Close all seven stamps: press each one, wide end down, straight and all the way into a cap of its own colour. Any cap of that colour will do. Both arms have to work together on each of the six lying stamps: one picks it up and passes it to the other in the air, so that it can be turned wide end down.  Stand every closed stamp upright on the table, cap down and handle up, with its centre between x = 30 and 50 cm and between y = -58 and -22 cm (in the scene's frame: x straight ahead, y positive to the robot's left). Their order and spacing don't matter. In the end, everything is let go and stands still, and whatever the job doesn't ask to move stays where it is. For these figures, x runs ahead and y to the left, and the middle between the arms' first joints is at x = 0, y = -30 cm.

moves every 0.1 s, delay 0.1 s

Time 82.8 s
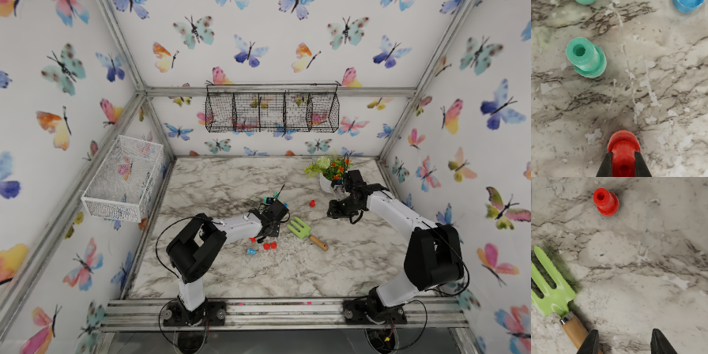C551 R571700365477594525597518519036 L506717358507589544599500485016

L497483496497500502490
L497471495497500503490
L501462498
L505455502
L513460505502501498490
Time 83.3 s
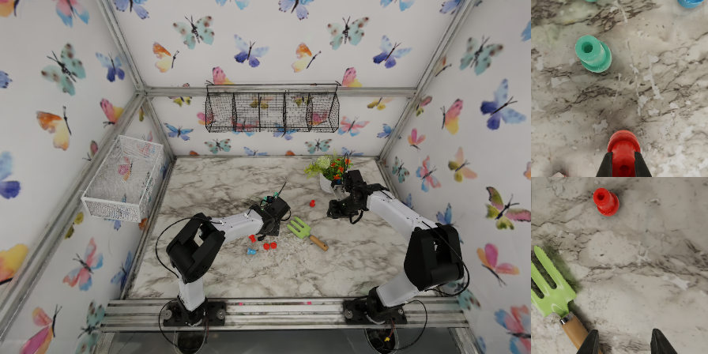C551 R571700365477594525597518519036 L506712358503591541599503485016

L516468506503502497490
L515477505503502497490
L514487505502502498490
L514493504
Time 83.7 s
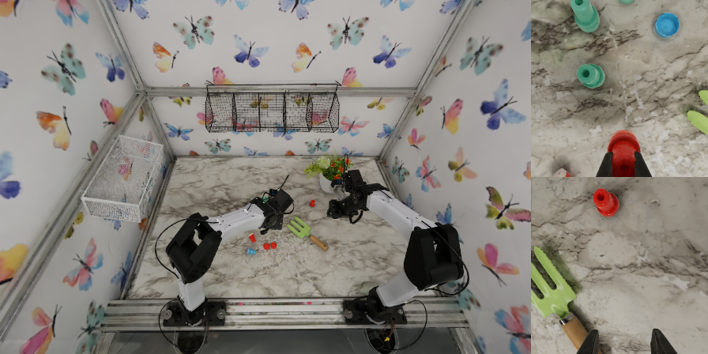C551 R571700365477594525597518519036 L509706360505590543599501485016

L516496504
L516495503502503499490
L515493503502503498490
L514493503502502498490
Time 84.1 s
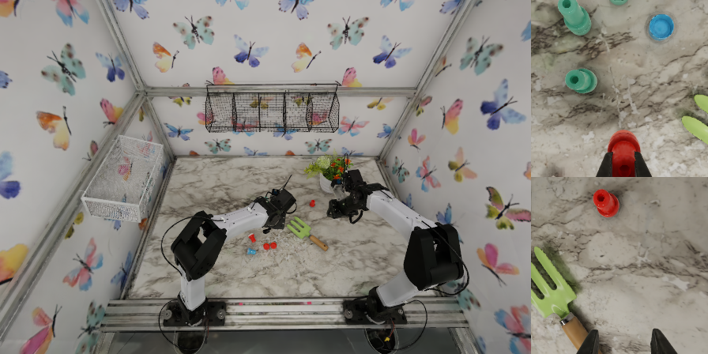C551 R571700365477594525597518519036 L511708361505591542599502484016

L515493505502502498490
L516494505502502498490
L514493504502502498490
L512491503503502498490
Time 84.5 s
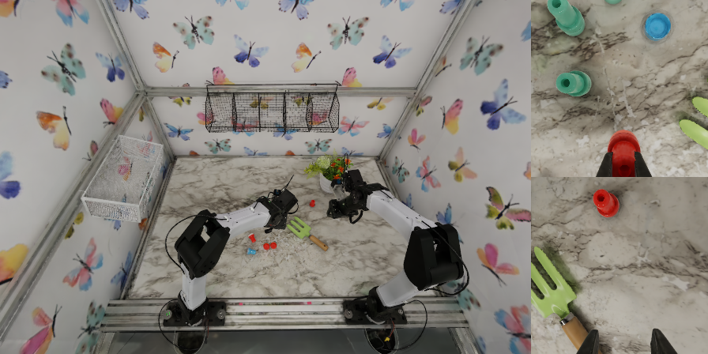C551 R571700365477594525597518519036 L512710362504591541599503484016

L511490502503502498490
L511489502503502498490
L510489503503502498490
L509489503503502498490
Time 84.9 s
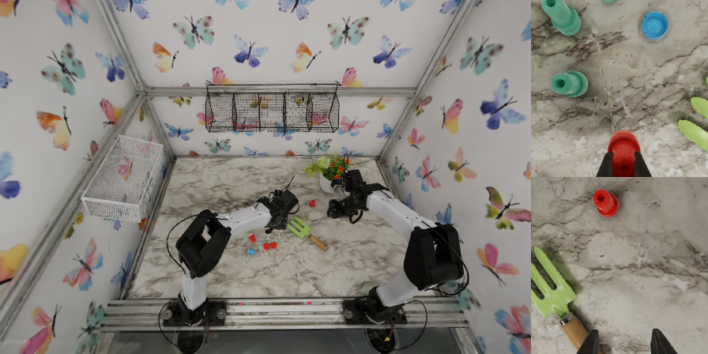C551 R571700365477594525597518519036 L513709362505591542598503483016

L508491503502501498490
L504494501
L502496501
hold
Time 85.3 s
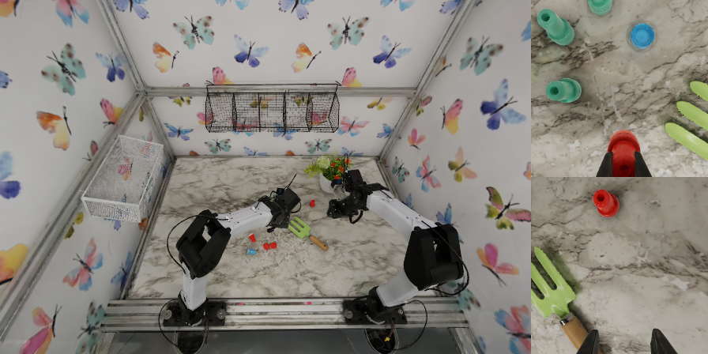C551 R571700365477594525597518519036 L515708362507590543598501482016

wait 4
R500500501501500499500 L502503502501500499490
R500500503502499499500 L504507504503500498490
R498500507503498497500 L503516503
R497499511505498497500 L500526500501500499490
R495498517507497496500 L497532497498500501490
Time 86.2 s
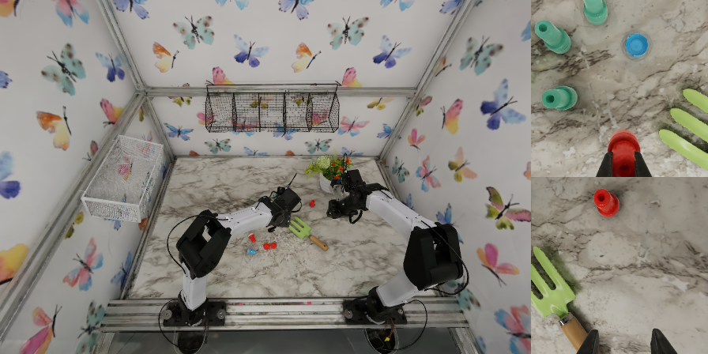C551 R571700366478594525597517520036 L516708364509589546598499482016

R495497521509496495500 L496531496498500502490
R493496526510496494500 L497524497
R491497529511495494500 L496519496498500501490
R488499532511495494500 L497513497
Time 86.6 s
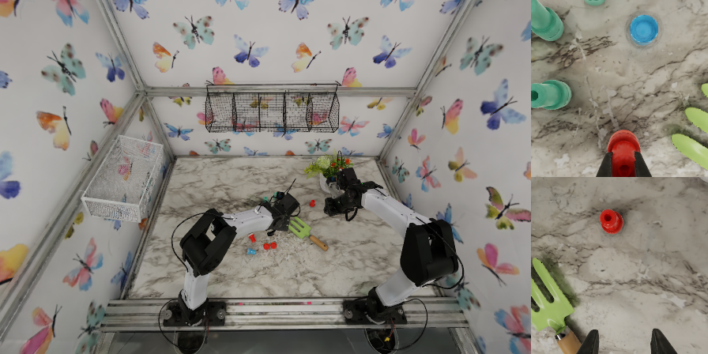C551 R568700370481594530596511525036 L516714363508589545598501482016

R487501534511495495500 L497512497
R486505534509496495500 L497511497
R486507534508497496500 L497511497
R487508530507498497500 L497511497498500501521
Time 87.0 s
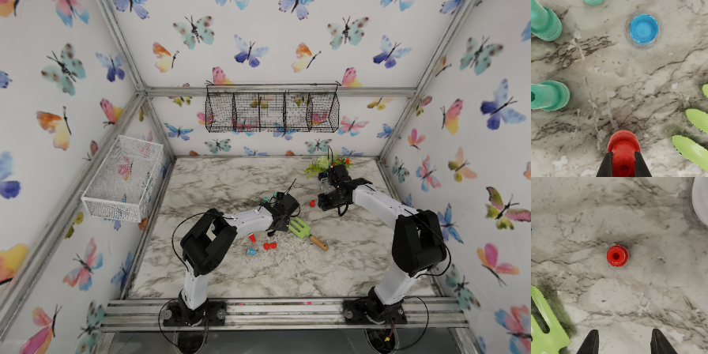C551 R563702379484592535595504531036 L516715363508589545598500482016

R489509527506499498500 L497511497498500501521
R491507523505500499500 L496510496498500501517
R492506522504500500500 L497508496
R494505518503500500500 L498499497
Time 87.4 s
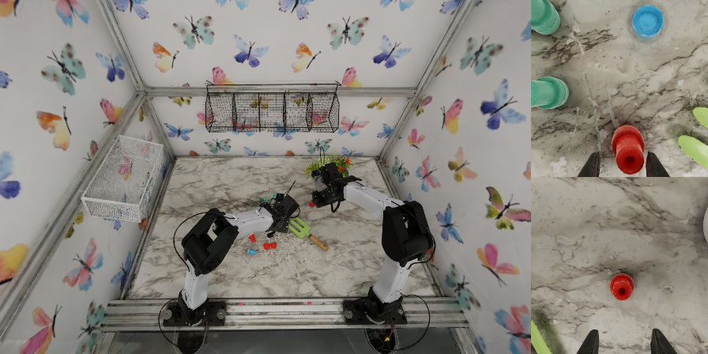C551 R559706386485592537594502534036 L515717362506590543598502482036

R495503515 L499491499499500500500
R496502511 L499479498
R497500508 L498466498498499500500
R499499507 L498460499496495498500
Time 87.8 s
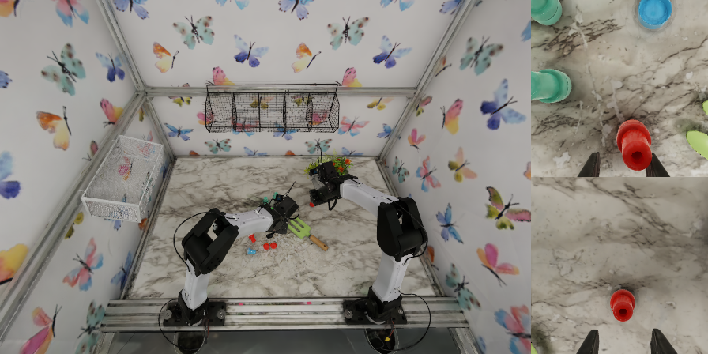C551 R558707388485592537594501534036 L514717361505591542598503482036

R499499506 L496457499494491495500
R499499506 L487466493489486494507
R500500505 L478476488484481494507
R500499505 L468484484481478495500
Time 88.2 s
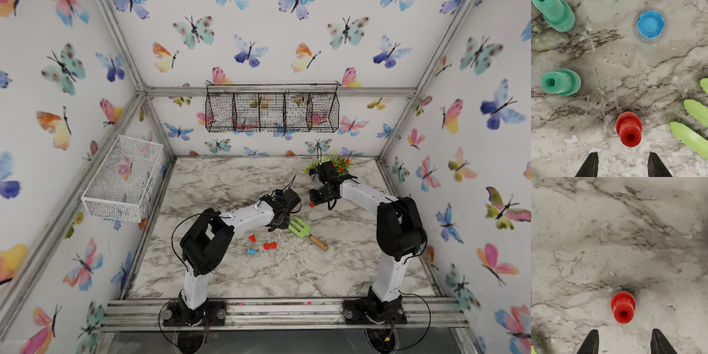C551 R558707389485592537594501534036 L514710361504593537599501489040

R500500504 L464486480480477494500
R500500503 L462489478480477494500
L464490477482478494500
L473492480486484495500
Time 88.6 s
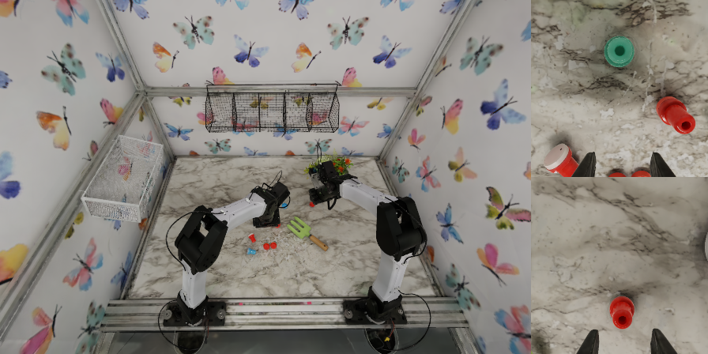C551 R557707390485591539594501534036 L502709358501598518599497514042

L477497479486485495500
L480498481486485495500
L481497483487485495500
L482496485487485496500
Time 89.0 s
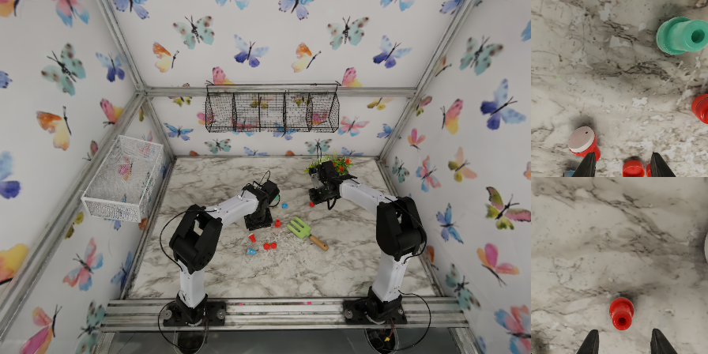C551 R557707390485591539594501534036 L496711355501600508596497526042

L486495485487486496500
L488495486487487496500
L490496487488488497500
L491498487487488497500
